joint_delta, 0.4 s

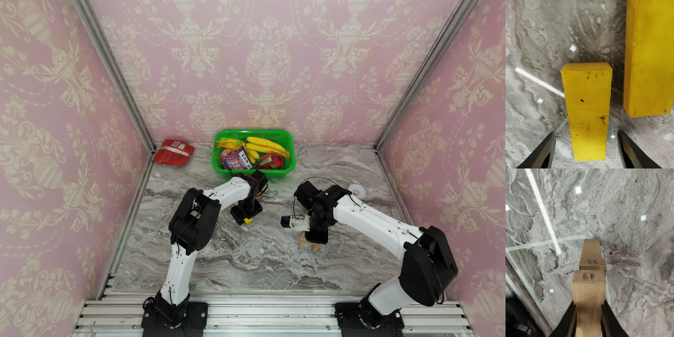R joints 36 90 68 -68 0 -42, 219 -144 110, -1 0 -100, 98 -21 -1, 24. L joints -33 124 91 -58 0 -70, 336 86 16, 0 2 -100, 60 -80 -2, 59. Camera -109 58 897, 62 0 -78, 0 -100 0

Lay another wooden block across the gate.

R500498492511502510476 L498501495510499498497
